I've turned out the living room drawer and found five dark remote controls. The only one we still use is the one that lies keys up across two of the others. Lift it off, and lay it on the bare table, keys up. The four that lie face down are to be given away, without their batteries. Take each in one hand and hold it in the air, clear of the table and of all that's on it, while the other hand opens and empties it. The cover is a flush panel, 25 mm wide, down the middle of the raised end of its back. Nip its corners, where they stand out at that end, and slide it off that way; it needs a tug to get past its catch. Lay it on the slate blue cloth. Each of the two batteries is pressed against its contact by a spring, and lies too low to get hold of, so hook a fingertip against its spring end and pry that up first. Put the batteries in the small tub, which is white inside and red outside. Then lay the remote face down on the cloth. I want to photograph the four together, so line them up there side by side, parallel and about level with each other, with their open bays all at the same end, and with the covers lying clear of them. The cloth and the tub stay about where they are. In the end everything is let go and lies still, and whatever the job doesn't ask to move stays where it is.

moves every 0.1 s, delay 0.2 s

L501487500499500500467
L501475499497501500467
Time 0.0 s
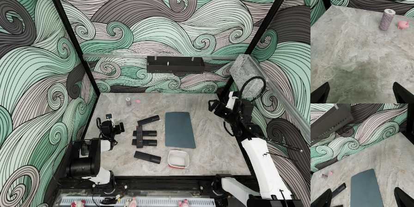C550 R590646367490544589592538491096 L430712377493555583599492514095

L514468496496501501482
L526465495497501501500
L532479490495501501500
L533495484492499501500
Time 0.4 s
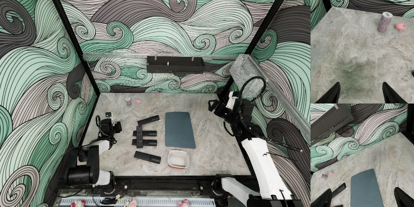C550 R590646367490544589592538491096 L434704376495556583599493511063

L531500482491497502500
L532498484493497502500
L532493486495496502500
L531491487496495502500
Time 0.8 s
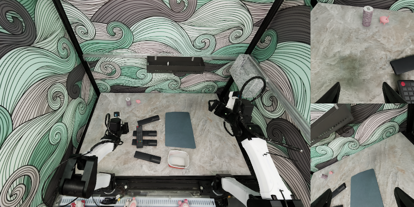C550 R590646367490544589592538491096 L448705370499564577600495506063

L531491487497494502500
L530493487497494502500
L526495488497493502500
L522498489496493503500
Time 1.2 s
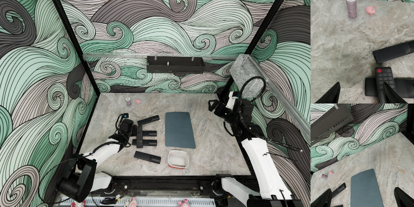C550 R590646367490544589592538491096 L462704366500567574600496504063

L517500491496493503500
L508506494497494503500
L502509496498494503500
L498510498498495503500
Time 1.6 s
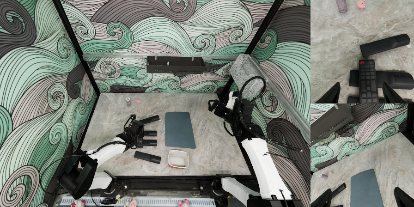C550 R590646367490544589592538491096 L471704362499570571600497505063

L499509499499496503500
L499507499500497503500
L500507499500497503500
L500507500500498502500
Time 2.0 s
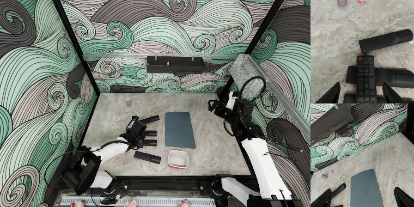C550 R590646367490544589592538491096 L472707361497572569600498507063

L500508500500498502500
L499505501501498502500
L499503500501498502500
L498502500501498502500
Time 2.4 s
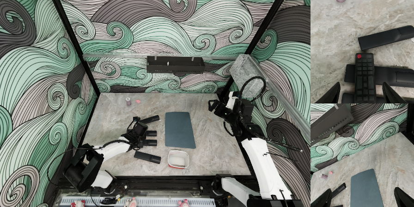C550 R590646367490544589592538491096 L473709361497573568600498507063

L497501500501498502500
L497501500501498502500
L497501500501498502500
L497501500501498502500
L497501500
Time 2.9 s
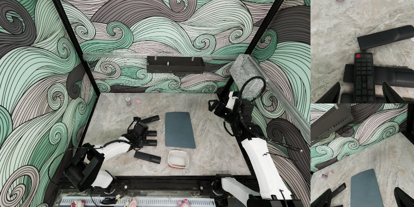C550 R590646367490544589592538491096 L473710361496573568600499507063

L498501500
hold
hold
hold
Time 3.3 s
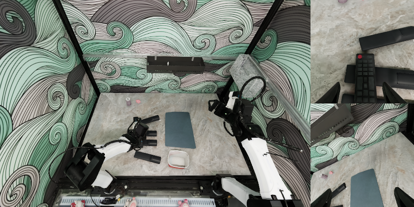C550 R590646367490544589592538491096 L473710361494572569600500509063

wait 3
L504510496
L507518493
L508521491
L505518496
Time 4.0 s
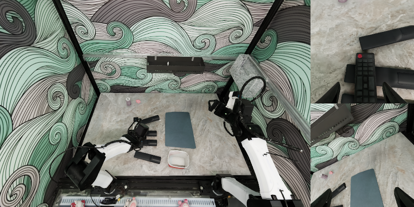C550 R590646367490544589592538491096 L474712360494573568600500508063

L503511501503499498500
L502509504503499498500
L502507503503499498500
L502505504
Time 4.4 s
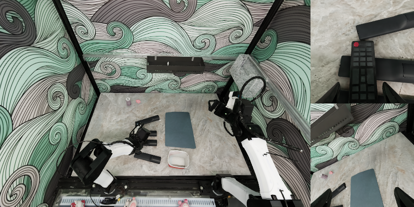C550 R590646367490544589592538491096 L474719358494573568600501508063

L502505503
L502506503
L501507502
L501504502
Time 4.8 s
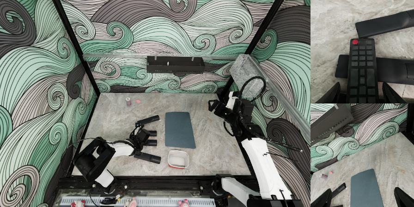C550 R590646367490544589592538491096 L475722358494573568600500508063

hold
L501498502
hold
hold
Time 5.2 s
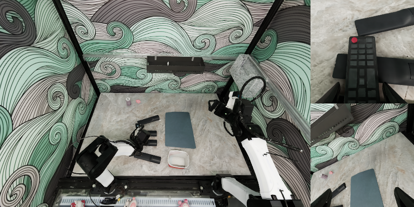C550 R590646367490544589592538491096 L475723358495572569600500508063

hold
L500500500500500500460
L500500500500500500460
L500500500500500500460
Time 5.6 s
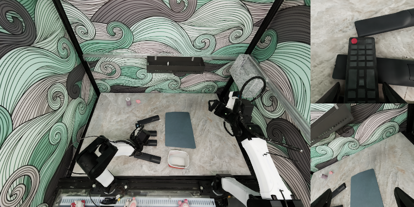C550 R590646367490544589592538491096 L475723358494572569600499509044

L500500500500500500460
L500500500500500500460
L500500500500500500460
hold
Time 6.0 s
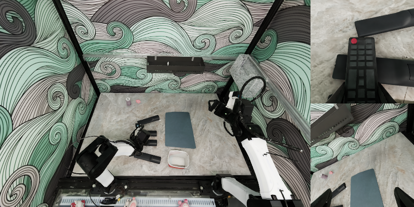C550 R590646367490544589592538491096 L475723358494572569600499509043

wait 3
L500494500
L500488500
L500480500
L501472501
L504468513501504499490
L506468524501508499490
L507477536501514499490
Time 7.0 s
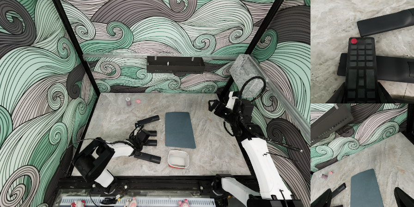C550 R590646367490544589592538491096 L475719358494573568600501508043

L507484543500520499490
L511490537500520499490
L516492540501524498490
L520490544502526497490
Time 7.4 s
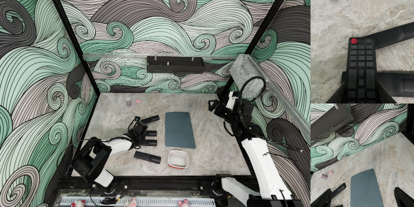C550 R590646367490544589592538491096 L473715368499574567600502499043

L519487543504523496490
L518484547505524496490
L520483547505526496490
L518483543505523496490
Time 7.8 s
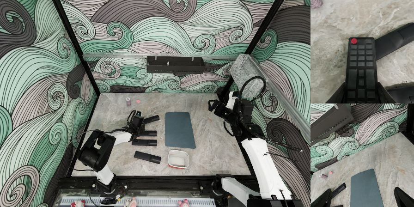C550 R590646367490544589592538491096 L474717378511576564598502482043

L517484544505524496490
L517486543504526496490
L515487538503523496490
L513488539503524496490
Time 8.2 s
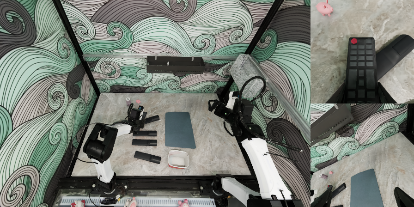C550 R590646367490544589592538491096 L477716392523575562593501464043

L514489538502526497490
L514489534502524497490
L512489535502524497490
L512490534501526496490
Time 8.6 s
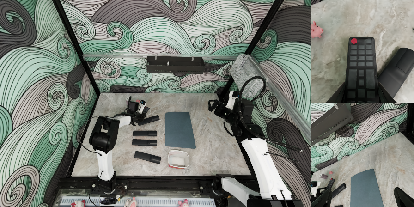C550 R590646367490544589592538491096 L478716406534574557586501448043

L512490531501523496490
L510496529501523496490
L510500522500523496490
L511502522500523495490
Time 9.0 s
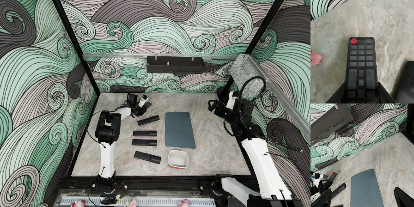C550 R590646367490544589592538491096 L480716417543575551575501434044

L508499513500518495490
L506501503500514495490
L506500498501511495490
L507500500502509495490
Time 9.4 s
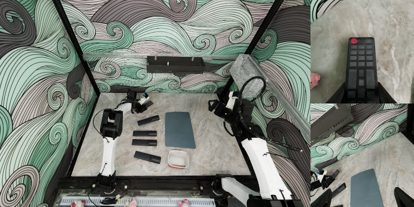C550 R590646367490544589592538491096 L481721424549576543565500424044

L506500503502508494490
L505499504503507494490
L505497505503506494490
L504497505503506494490
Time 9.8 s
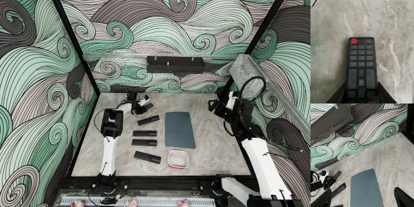C550 R590646367490544589592538491096 L482725423551576540562499422044

L504500505503506494490
L503500504502505495490
L502500503501505495490
L502499501500504496490
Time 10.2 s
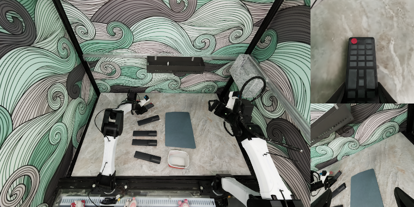C550 R590646367490544589592538491096 L482725424553575540560500420044

L502499501500504496490
L501499500500503496490
L501499500500503496490
L501499500500503496490
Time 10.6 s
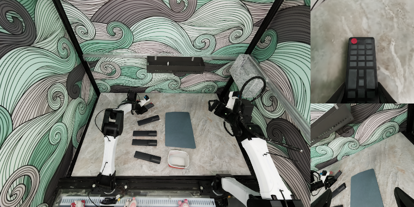C550 R590646367490544589592538491096 L483725424554574540560501420044

L501498500500502497490
L502498499
L502498499
L502498499
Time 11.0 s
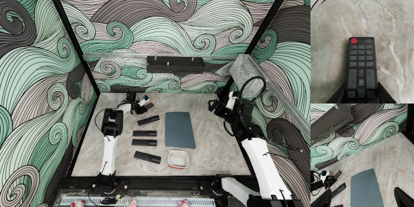C550 R590646367490544589592538491096 L482726424556573539558499419044

L501498500
L501498500500501500516
L501498500500501500516
L501498500500500500515
hold
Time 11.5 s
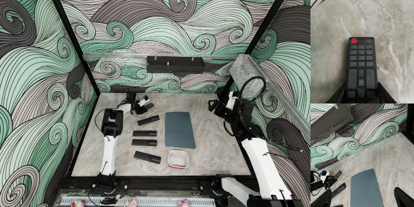C550 R590646367490544589592538491096 L483725424557572539558498418058

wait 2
R493510494494500498500 L500497502
R486521489488500497500 L500495503
R480531483482500495500 L500492504
R480536480479502494500 L500491504
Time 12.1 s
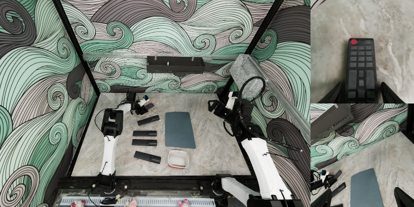C550 R588648366489547587592537491096 L483725424557572539557498418058

R489530484482504495500 L500494502
R490531482481505495500 L500493501
R490532481480505495500 L500491500
R490526483483504495500 L500492500
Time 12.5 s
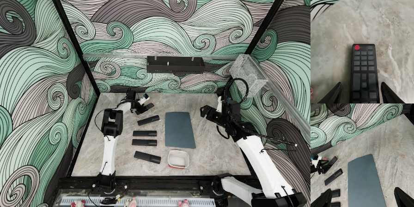C550 R581657361490563577594531487096 L483722426557572539557499418058

R490529481482504495500 L500487500
R489531480480505495500 L500483500
R490526482483504495500 L500482500
R489529481482504495500 L499475501
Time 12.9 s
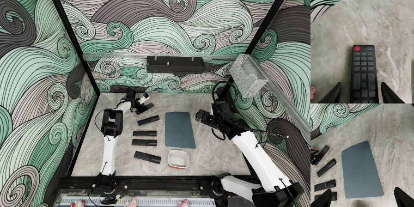C550 R575665356492576564595524483096 L483720425557573538557498418058

R489532478480505495500 L499469501
R491526481483504495500 L500468501
R490529480481504495500 L502470491504502498500
R489530477480504495500 L504474480505504496500
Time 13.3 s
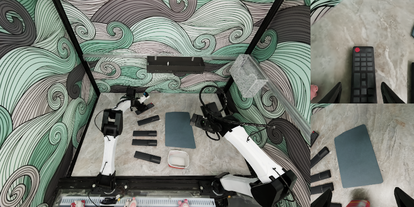C550 R569673351495587550596518479096 L483717426557573537557497418058

R490525480483504495500 L504475479506504495500
R489527478482503495500 L508472476510507493500
R489527477481503496500 L510470473513509491500
R488526477481503497500 L511473469513509490500
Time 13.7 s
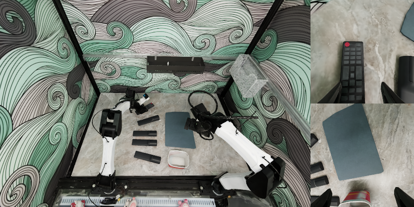C550 R564681347499593535596511476096 L484717418560572534555493417058

R488526477480502497500 L512472469514510489500
R489524477481502497500 L512472474515509489500
R490520478483502497500 L511473476514509489500
R492518479485502497500 L510474480513508490500
